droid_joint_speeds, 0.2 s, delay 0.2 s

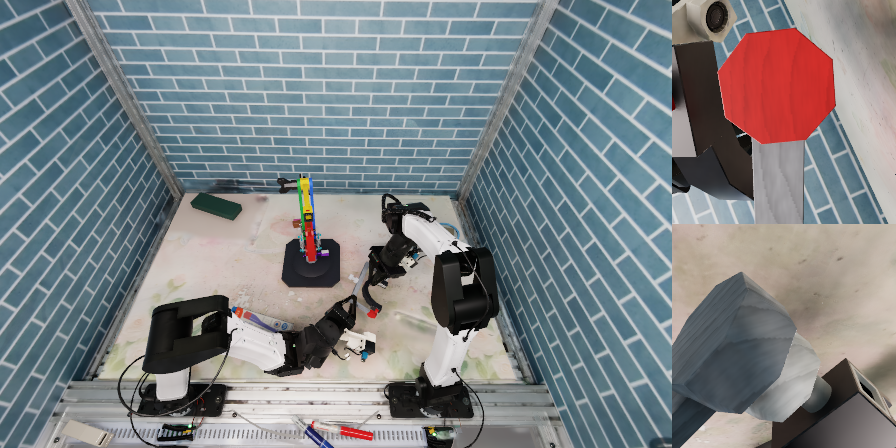R joints 11 104 81 -75 -25 75, 283 -177 114, -20 39 -90, -91 -42 3, 14. L joints -77 109 45 50 -45 100, 214 -112 127, 84 -52 -19, 4 40 -92, 12. Camera -151 -63 861, 65 -1 -76, 0 -100 1

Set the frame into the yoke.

[0.00, -0.01, -0.01, 0.01, 0.00, 0.00, 1.00, 0.00, 0.00, 0.00, 0.00, 0.00, 0.00, 1.00]
